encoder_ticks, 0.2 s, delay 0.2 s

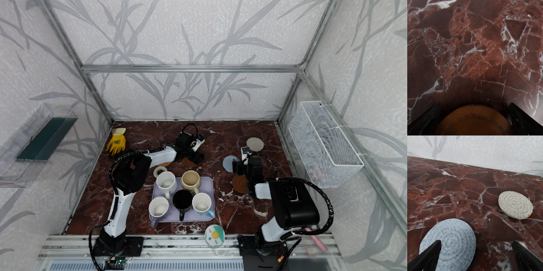R joints 6 91 23 41 1 -5, 387 -267 71, 89 7 -45, 12 -99 9, 93. L joints -32 130 89 -9 6 10, 465 -18 18, 47 -43 -77, -70 -72 -2, 89. Camera -117 -56 883, 64 0 -77, 0 -100 0
2116,3081,2314,2515,2062,1992,93,1679,3525,3059,1942,2118,2158,89

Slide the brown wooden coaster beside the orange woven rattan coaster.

2116,3081,2314,2515,2062,1992,93,1716,3474,2968,1957,2135,2196,88
